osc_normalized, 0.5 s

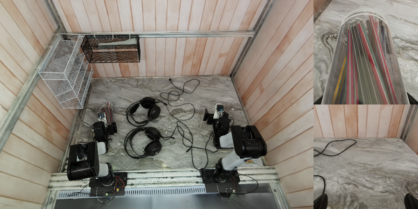R 366 -327 98, 97 -10 -21, -9 -100 3, 94. L 323 352 43, 85 12 -52, 14 -99 0, 87. Camera -192 46 986, 57 -1 -82, -3 -100 0

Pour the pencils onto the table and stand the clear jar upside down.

[0.000, 0.000, 0.000, 0.000, 0.000, 0.000, -1.00, -0.070, -0.005, 0.089, -0.006, 0.039, -0.005, -0.63]
